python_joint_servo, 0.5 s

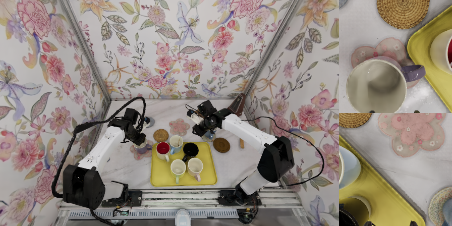R joints 30 92 76 -50 -7 -13, 319 -97 163, 29 30 -91, 70 -71 -1, 31. L joints -13 75 62 -58 8 20, 269 222 155, 29 -20 -94, -57 -82 0, 31. Camera -150 62 860, 66 0 -75, -1 -100 0
right.servo_j([0.527, 1.604, 1.335, -0.874, -0.121, -0.232])
right.gripper.move(0.031)
left.servo_j([-0.229, 1.305, 1.074, -1.005, 0.134, 0.356])
left.gripper.move(0.031)

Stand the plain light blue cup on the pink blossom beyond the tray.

right.servo_j([0.670, 1.653, 1.338, -0.784, -0.072, -0.125])
left.servo_j([-0.335, 1.273, 1.138, -1.117, 0.120, 0.338])
